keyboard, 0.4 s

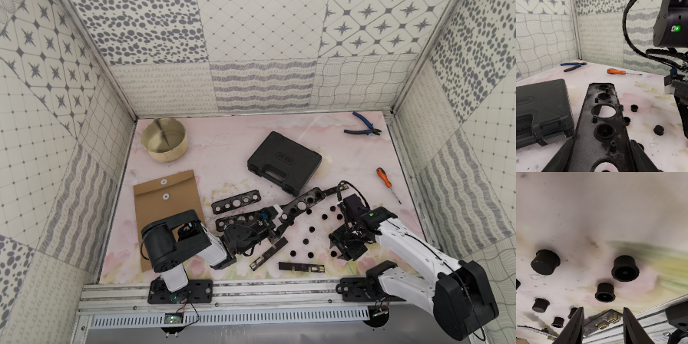R 236 936 251, -27 96 -9, 58 9 -81, 35. L 68 852 345, 82 8 57, 56 4 -82, 49. Camera 977, -2 86 51, 100 2 0

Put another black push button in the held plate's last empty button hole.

R> a1 f8 w5 k2 l1 L> x24
